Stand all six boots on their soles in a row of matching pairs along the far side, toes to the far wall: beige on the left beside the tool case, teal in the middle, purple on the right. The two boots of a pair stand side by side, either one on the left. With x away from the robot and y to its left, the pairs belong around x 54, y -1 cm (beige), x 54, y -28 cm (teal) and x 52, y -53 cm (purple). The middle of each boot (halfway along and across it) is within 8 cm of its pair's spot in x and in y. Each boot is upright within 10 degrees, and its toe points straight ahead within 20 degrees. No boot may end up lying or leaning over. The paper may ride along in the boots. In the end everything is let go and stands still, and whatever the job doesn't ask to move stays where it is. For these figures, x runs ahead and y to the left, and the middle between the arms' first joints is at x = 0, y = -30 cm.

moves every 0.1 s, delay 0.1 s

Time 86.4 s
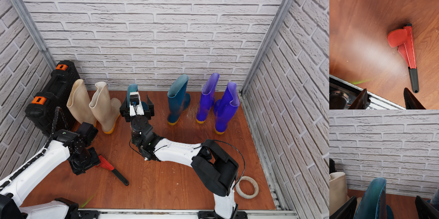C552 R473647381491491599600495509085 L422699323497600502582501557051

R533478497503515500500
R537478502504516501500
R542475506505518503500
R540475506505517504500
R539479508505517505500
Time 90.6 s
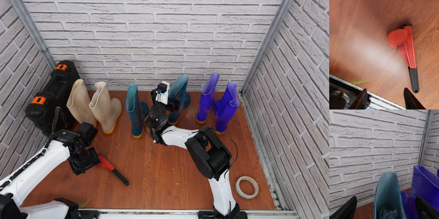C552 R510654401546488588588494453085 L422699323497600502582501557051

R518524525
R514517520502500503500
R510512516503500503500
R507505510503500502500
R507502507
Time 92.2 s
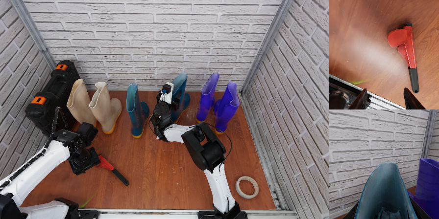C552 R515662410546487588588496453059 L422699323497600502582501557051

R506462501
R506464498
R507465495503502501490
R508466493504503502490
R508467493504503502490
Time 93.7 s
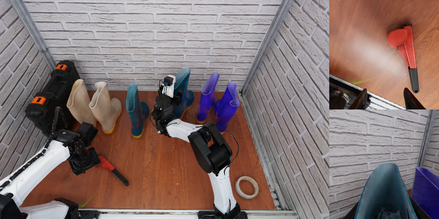C552 R517654410548489587587493451059 L422699323497600502582501557051

R496498501502498501490
R496501501
R496502501
R496502501
R497503502
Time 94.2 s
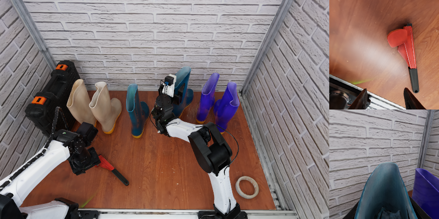C552 R517652410548488587587495451059 L422699323497600502582501557051

R498503502
R499503501
R499503501
R499503501
R500503501
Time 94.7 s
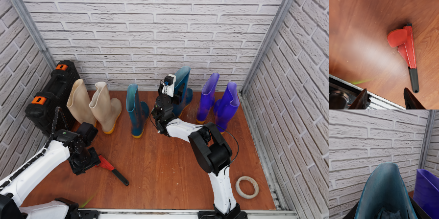C552 R517652410547487587588495452059 L422699323497600502582501557051

R500503501
R500503500
R499503500
R499503500
R500503501
R491499492500494500490
R482496483500488500490
R473494473500481500490
R466489464500477501490
R473485471501482502490
R474486472502482503490
R474493471501481502490
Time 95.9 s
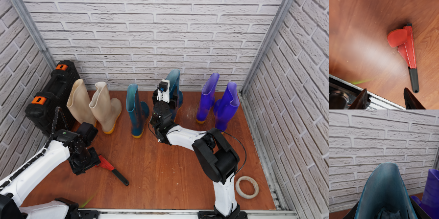C552 R506651402527488596596495472059 L422699323497600502582501557051

R482501476499486501490
R483505477499488500490
R481505476499488501490
R486513478500490502490
R491516481500493503490
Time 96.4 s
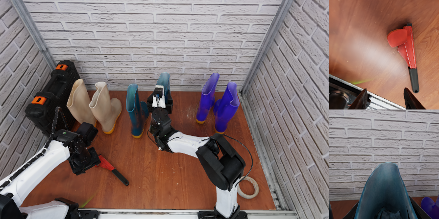C552 R496653393506490599600493493059 L422699323497600502582501557051

R498510487502497504490
R502508492503500504490
R503508494503502504490
R502508495503502504490
R501515496501502503490
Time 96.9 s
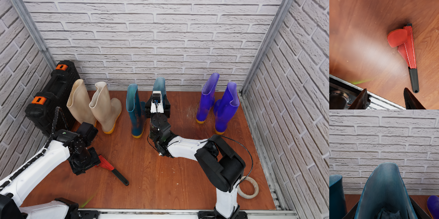C552 R494655391502488599600496497059 L422699323497600502582501557051

R501522496
R501524497
R502524497
R503522496
R504519496500503501490
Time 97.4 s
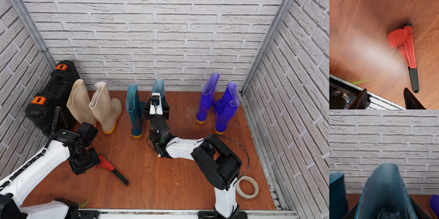C552 R492659391502489599600495498059 L422699323497600502582501557051

R505518496500503502490
R505518496500503502490
R505516496500503501490
R505515496500503501490
R505513496500503501490
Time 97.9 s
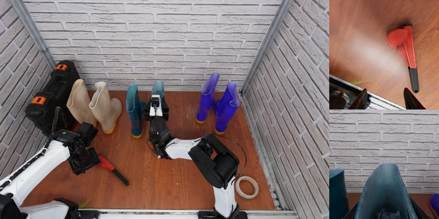C552 R492661391501488599600496498059 L422699323497600502582501557051

R506512496500503501490
R506513496
R506513496
R505512497
R503508498
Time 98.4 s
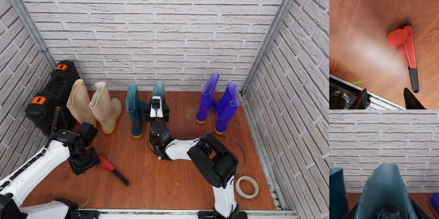C552 R493662391502487599600497497059 L422699323497600502582501557051

R502507499
R501506500
R501506501
R501506501
R500505501
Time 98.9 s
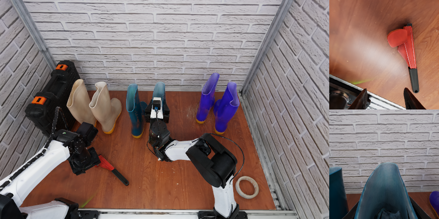C552 R494662390504487599600498496059 L422699323497600502582501557051

R500505501
R500505501
R500505501
R500505501
R500505501
R500505501
R500505501
R500505501
R500504501
R500504501498500499530
R499504500498500499530
R499504500498500498526
R499504501
R499504501
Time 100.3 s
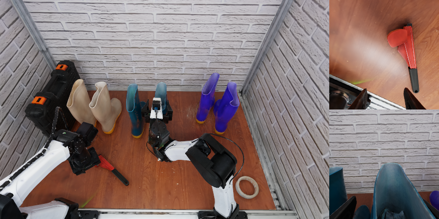C552 R493662390504487599600499496087 L422699323497600502582501557051

R499504501
R499504501
R499489489
R499475478
R502465473
R506455471501501503500
R513461478499502503500
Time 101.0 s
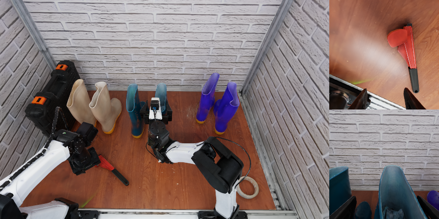C552 R492655384502488599600497498087 L422699323497600502582501557051

R517474485495503502500
R522484492492504502500
R524487495491504503500
R526488499490504504500
R528486503490504505500
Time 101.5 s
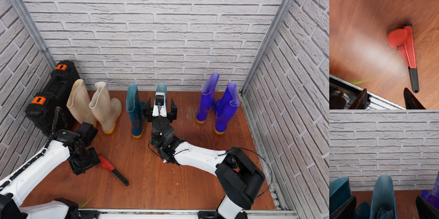C552 R498647380504496600600497496087 L422699323497600502582501557051

R532485506490505506500
R532486507490505507500
R532489507489505507500
R531492507488504507500
R533493508487504507500
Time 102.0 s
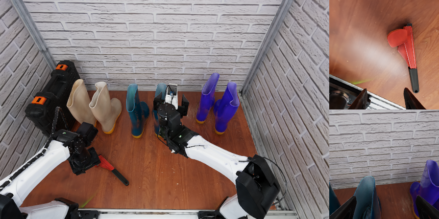C552 R511643383512512599599501488087 L422699323497600502582501557051

R534494508487504507500
R536494509486504508500
R536495508486504508500
R537496509485505508500
R536498509484505508500
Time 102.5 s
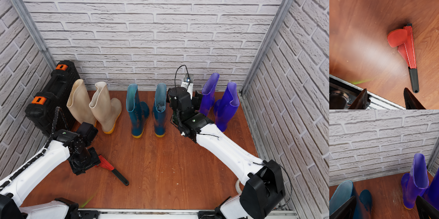C552 R524642388517528594598504481087 L422699323497600502582501557051

R536501513482505508500
R535508516480505507500
R535517519478504506500
R532520518478503505500
R523518513482502504500
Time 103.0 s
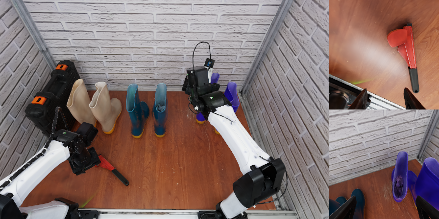C552 R541639394523548585595507471087 L422699323497600502582501557051

R517515511486501504500
R513513510489501504500
R514510512491501503500
R512507511494502503500
R508508510496501502500
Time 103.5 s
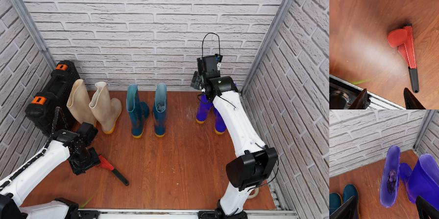C552 R549643399523563575594505467087 L422699323497600502582501557051

R505508509497501501500
R504506510
R505505512
R506504512500501501500
R506503513
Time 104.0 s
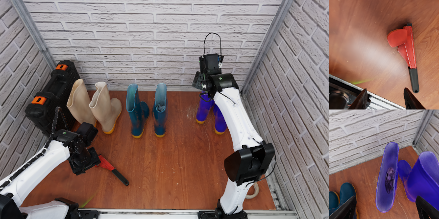C552 R550646400522567571594504466087 L422699323497600502582501557051

R505502513
R503502510
R502500509
R502498508
R502498508
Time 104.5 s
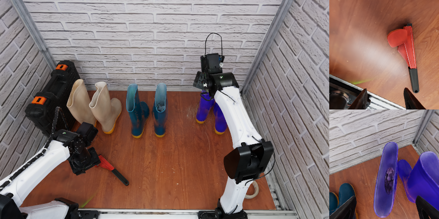C552 R552648402522568570594505466087 L422699323497600502582501557051

R502498508
R503498508
R502498508
R501497506
R500496504
R500496502
R500497501
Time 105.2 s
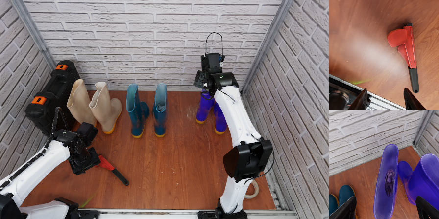C552 R552648403522567571594505465087 L422699323497600502582501557051

hold
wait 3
R503506504
R506511509499499498500
R509519515498499497500
R509527520497499497500
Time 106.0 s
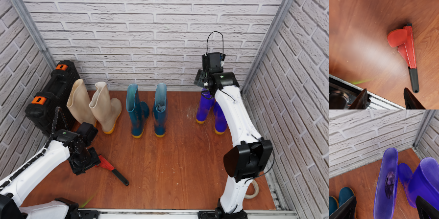C552 R553647405523565572594505465087 L422699323497600502582501557051

R508532522496499497500
R507533522496499496500
R506530521497498496500
R506527520497498497500
R505521516498499498500
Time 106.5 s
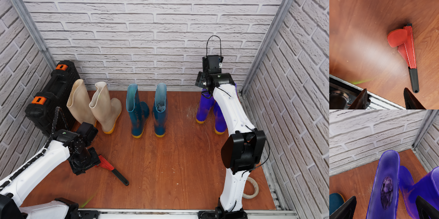C552 R557657414526567570594499466087 L422699323497600502582501557051

R504517513
R501508508
R500501504
R499497502501499500460
R499498501501499500460
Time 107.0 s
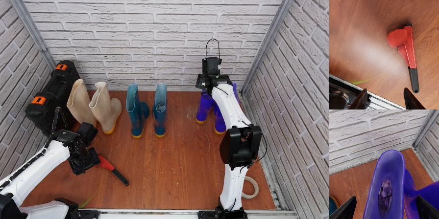C552 R559663417527568568594497466078 L422699323497600502582501557051

R499498501501499500460
R499500500500500500460
R498500500500499500460
R497500500500499501460
R497501500500499501460
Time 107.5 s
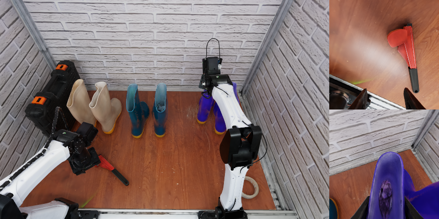C552 R559663417528567568594496465045 L422699323497600502582501557051

R497495500
R498490500
R498481500500498500490
R498472499500497500490
R498467498501495500490
R498462498503494501490
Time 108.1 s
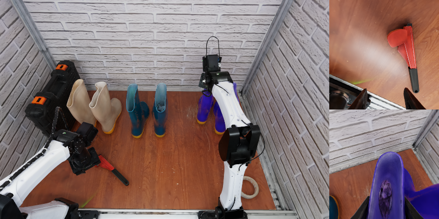C552 R558662417525571566595495469045 L422699323497600502582501557051

R501465499506496500490
R505467502508499500490
R507468504510501499490
R507468505510502499490
R506468504510502499490
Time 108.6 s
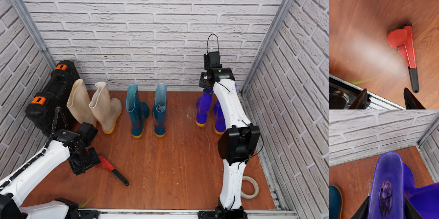C552 R557661416520574564597496474045 L422699323497600502582501557051

R506468504510502499490
R506470505510503499490
R506473505509503499490
R505477504508503499490
R504483503507502499490
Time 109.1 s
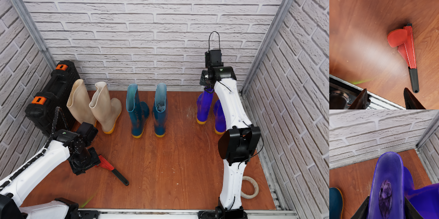C552 R557656417521571567596496474045 L422699323497600502582501557051

R503488502505502500490
R501491500503501500490
R500493498
R500495497
R499495497
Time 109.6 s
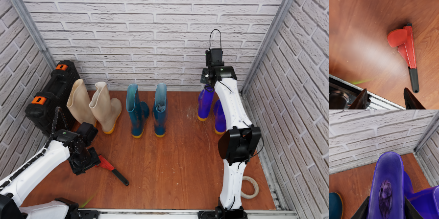C552 R558655418523569569596496472045 L422699323497600502582501557051

R499495497
R499497498
hold
R499504500
R499504500
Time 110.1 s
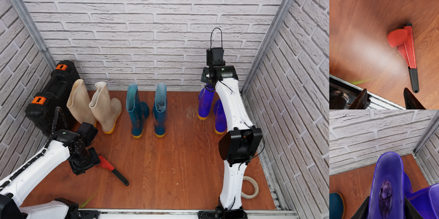C552 R558652418523568570596497472045 L422699323497600502582501557051

R499504500
R499504500
R499504500
R499504500
R499504500
R499504500
R488499491499496500490
R476495482500492500490
R476491481500491500490
R467484479502489501490
R461480480504487501490
R461484478503486501490
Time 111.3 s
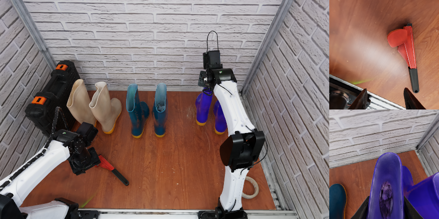C552 R553652411519569569597496478045 L422699323497600502582501557051

R459490477502486501490
R458494478502486501490
R463497483502488501490
R466502486502490501490
R468505489502492501490
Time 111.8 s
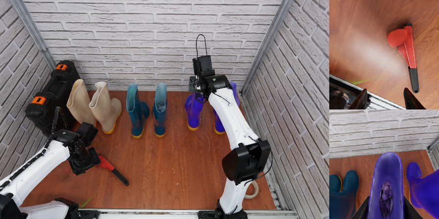C552 R539650401508569572600497492044 L422699323497600502582501557051

R476512493502494501490
R482516497502496501490
R488516501503498501490
R490513504503499501490
R492504505504499502490
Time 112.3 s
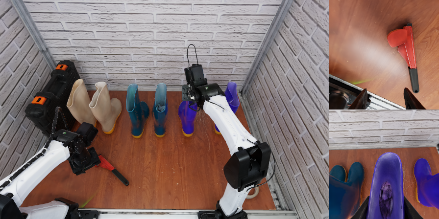C552 R532658397504570571600496498044 L422699323497600502582501557051

R492501505505499502490
R493500505505500502490
R493501504504500502490
R493502503503500501490
R494503503
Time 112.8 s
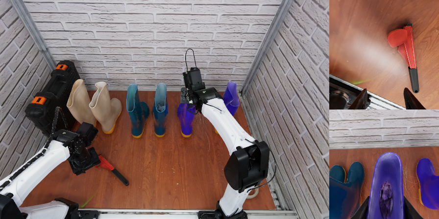C552 R530661397504569573600497498044 L422699323497600502582501557051

R495504503
R496505503
R496507502
R496507502
R496507502
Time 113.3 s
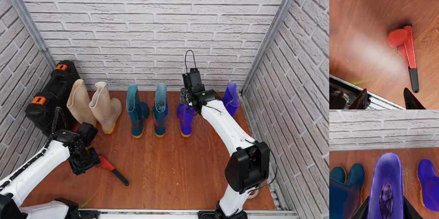C552 R530661397504567574600497498044 L422699323497600502582501557051

R496507502
R496507502
R496507502
R496507502
R496507501
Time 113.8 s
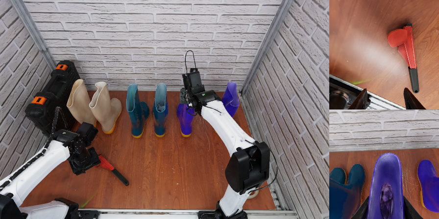C552 R530661398504566575600497497044 L422699323497600502582501557051

R497507501
R497507501
R498507501
R498507501
R498507501
R498507501
R498507501
R498507501
R498506500
R498506501
R498506500
R498506501
R498506501
R499506500
R499505501
R499505501
R499505500
R499505500
R499505500
R500505501
R499505500
R499505501
R500505501499500500534
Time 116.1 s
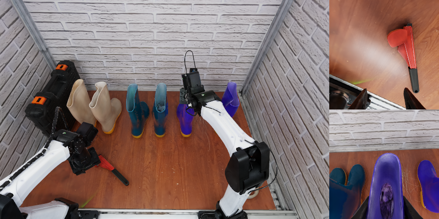C552 R530661398504566575600497497044 L422699323497600502582501557051

R500505500499500500534
R500505500498499500530
R504506492496500498500
R506503489495500497500
R507503489496500497500
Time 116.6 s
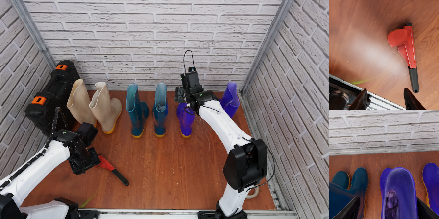C552 R527662401501564577600500498077 L422699323497600502582501557051

R507502489496500497500
R506488478497500498500
R505474466
R505464458
R505459457
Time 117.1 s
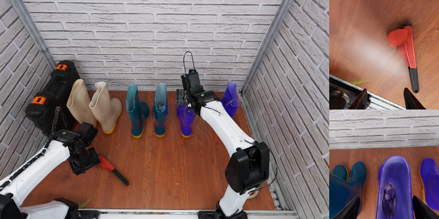C552 R528661395502568574600498499077 L422699323497600502582501557051

R512466465500503499509
R518475474499504499509
R527483486497505499505
R534486493497505499500
R543486499498506500500
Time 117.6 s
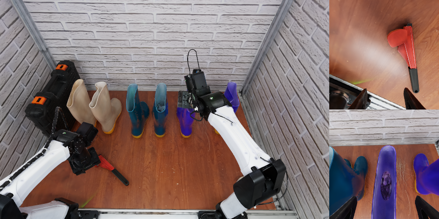C552 R532652383503569572600498498085 L422699323497600502582501557051

R547487501498505501500
R541487501498503501500
R539485502498501501500
R538485503498500500500
R540489504497501500500
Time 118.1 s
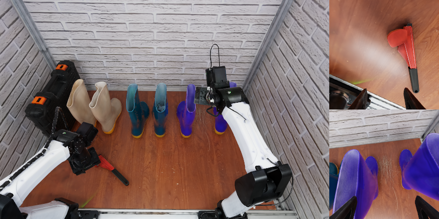C552 R552649384509572568599499488085 L422699323497600502582501557051

R541495505496501500500
R540500507494501500500
R537503507494500500500
R523503506495498500500
R519502504496498500500
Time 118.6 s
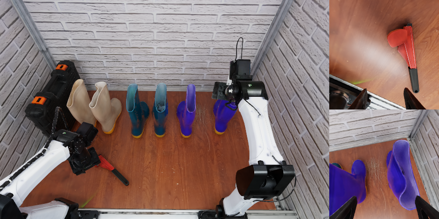C552 R568647386513575565598499482085 L422699323497600502582501557051

R516501505497498500500
R519500506
R519501506498500499500
R514504508
R509505509
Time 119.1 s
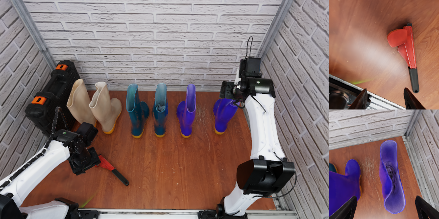C552 R575647387514577562598498481085 L422699323497600502582501557051

R507506510
R507505510
R508506511500499500500
R508506513
R506504512
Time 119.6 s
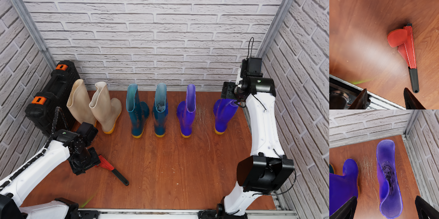C552 R577649387514578560598498481085 L422699323497600502582501557051

R505502510
R504499509
R504498508
R504498508
R504498508
R503498507
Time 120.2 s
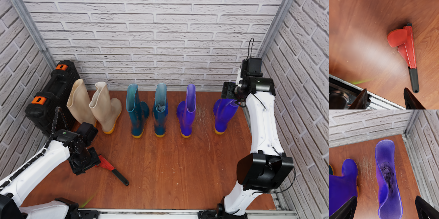C552 R577651389513579560598498481085 L422699323497600502582501557051

R502498505
R500497503
R500498501
hold
hold
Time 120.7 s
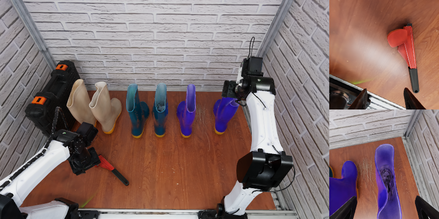C552 R578650390513578562598498482085 L422699323497600502582501557051

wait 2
R503509506499498500500
R505517513499496500500
R506527521499496500500
R504535526498496500500
R502537526498497500500
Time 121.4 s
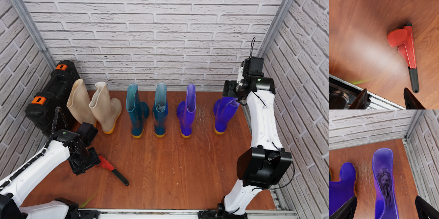C552 R580654394512577562599498484085 L422699323497600502582501557051

R502535526
R501527521
R501521516
R500513510
R499509504
